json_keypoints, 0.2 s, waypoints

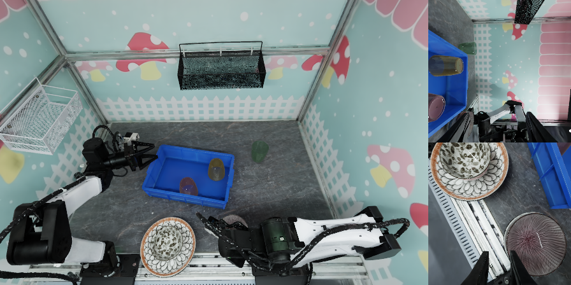R 37 -107 174, 24 44 -86, 88 -48 0, 25. L 333 157 261, 33 -94 -5, -2 -6 100, 62. Camera -129 -76 880, 63 0 -77, -1 -100 -1
{"right": {"points": [7.6, -160.1, 277.9, 17.0, -96.7, 174.1, 56.1, -117.9, 174.2]}, "left": {"points": [293.9, 270.7, 266.7, 332.4, 155.1, 301.7, 333.7, 159.8, 219.9]}}

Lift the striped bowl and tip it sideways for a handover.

{"right": {"points": [3.0, -164.2, 262.4, 16.2, -107.1, 155.4, 54.6, -127.6, 158.2]}, "left": {"points": [293.6, 270.7, 267.2, 332.5, 155.1, 301.7, 333.7, 160.0, 220.2]}}
